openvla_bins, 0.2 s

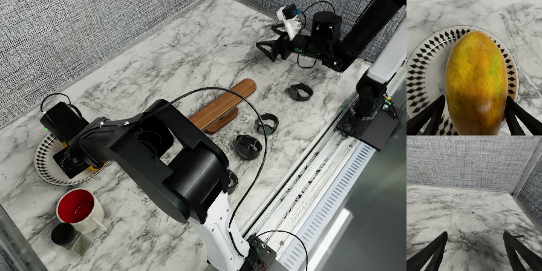R 206 -315 925, -77 -38 51, 60 -69 41, 92. L -297 44 746, -38 12 92, 74 -56 38, 92. Camera 693, 0 -56 -83

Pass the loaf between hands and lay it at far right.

128 128 128 128 128 128 255 128 128 128 128 128 128 255
